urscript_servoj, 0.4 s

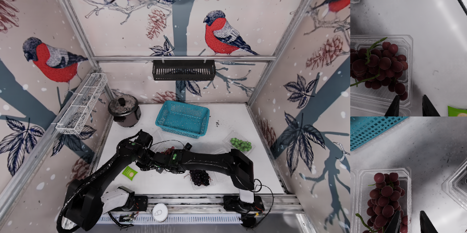R joints 73 113 88 -58 34 110, 208 45 102, 56 -7 -83, -55 -77 -32, 22. L joints -23 68 46 -58 15 102, 178 182 97, 6 -29 -95, -80 56 -22, 26. Camera -126 53 880, 64 0 -77, 0 -100 0
servoj([1.2745, 1.9649, 1.5309, -1.0176, 0.5921, 1.9252]) # right
rq_move(192) # right
servoj([-0.3976, 1.1859, 0.8007, -1.0153, 0.2682, 1.7816]) # left
rq_move(183) # left

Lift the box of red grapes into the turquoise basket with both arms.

servoj([1.2447, 1.9902, 1.4976, -0.9334, 0.5874, 1.8898]) # right
rq_move(194) # right
servoj([-0.3896, 1.2199, 0.7505, -0.9404, 0.3077, 1.7989]) # left
rq_move(199) # left
